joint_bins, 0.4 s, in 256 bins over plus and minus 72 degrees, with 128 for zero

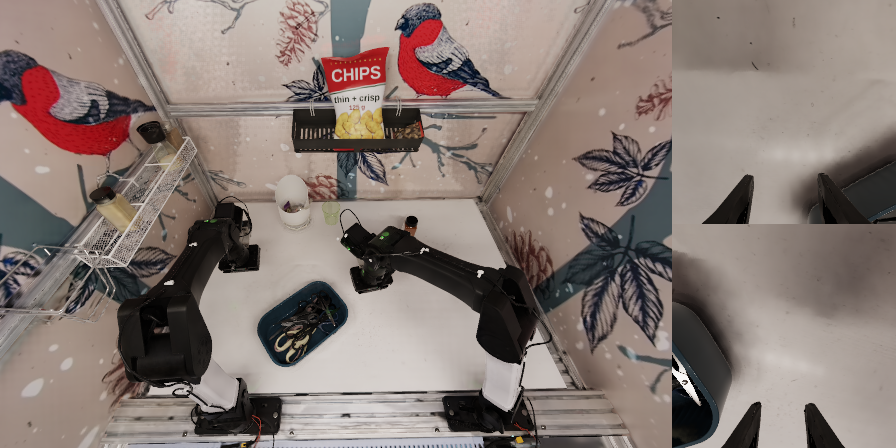R joints 46 113 95 -65 1 29, 290 -23 103, 9 8 -99, 24 -97 -6, 28. L joints 5 96 77 -58 2 0, 351 324 123, 22 0 -98, 7 -100 2, 43. Camera -51 62 796, 64 0 -77, -1 -100 -1

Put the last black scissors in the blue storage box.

128 127 127 129 128 128 87 128 128 128 128 128 128 130
